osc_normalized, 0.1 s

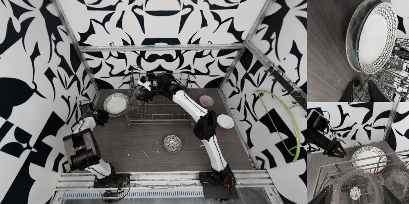R 444 148 270, 15 91 -39, 98 -18 -6, 68. L 392 382 104, 65 -25 -72, 67 -25 70, 21. Camera -120 67 885, 63 -1 -78, -2 -100 0

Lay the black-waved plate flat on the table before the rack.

[0.000, 0.000, 0.000, 0.000, 0.000, 0.000, 0.38, 0.011, 0.002, -0.015, -0.003, 0.011, 0.003, 0.50]
